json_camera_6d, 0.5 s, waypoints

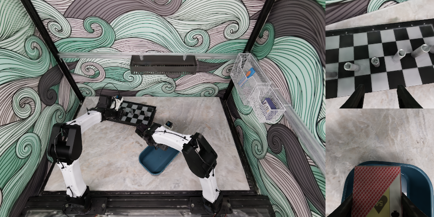R 11 188 908, 34 20 92, 80 45 -39, 63. L -277 29 1023, 25 1 97, 93 28 -24, 49. Camera 909, 1 -65 -76
{"right": {"position": [0.011, 0.188, 0.908], "rotation": [0.495, -0.869, 0.008, 0.800, 0.452, -0.394], "gripper": 0.063}, "left": {"position": [-0.277, 0.029, 1.023], "rotation": [0.274, -0.960, -0.057, 0.929, 0.279, -0.244], "gripper": 0.049}}

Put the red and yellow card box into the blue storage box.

{"right": {"position": [0.011, 0.196, 0.888], "rotation": [0.490, -0.871, -0.035, 0.793, 0.462, -0.397], "gripper": 0.058}, "left": {"position": [-0.280, 0.022, 1.002], "rotation": [0.275, -0.958, -0.085, 0.928, 0.288, -0.238], "gripper": 0.050}}
